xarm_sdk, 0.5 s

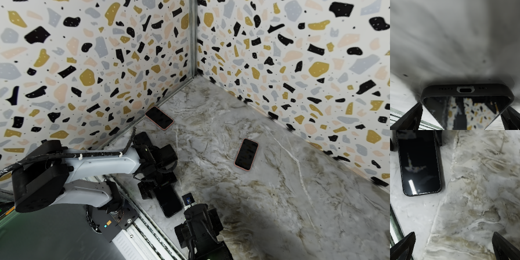R 160 36 77, 19 41 -89, 91 -40 1, 93. L 153 214 14, -8 -27 -96, 95 -30 0, 92. Camera 120 2 769, 38 35 -86, 67 -74 0
right.set_servo_cartesian([159.8, 35.7, 76.5, 179.5, -27.0, 66.4])
right.set_gripper_position(850)
left.set_servo_cartesian([153.5, 213.9, 14.1, 179.9, 16.4, 72.5])
left.set_gripper_position(846)

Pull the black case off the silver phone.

right.set_servo_cartesian([159.2, 35.0, 76.2, 179.6, -26.7, 66.4])
left.set_servo_cartesian([157.0, 215.7, 22.1, 179.7, 15.3, 73.6])
left.set_gripper_position(850)
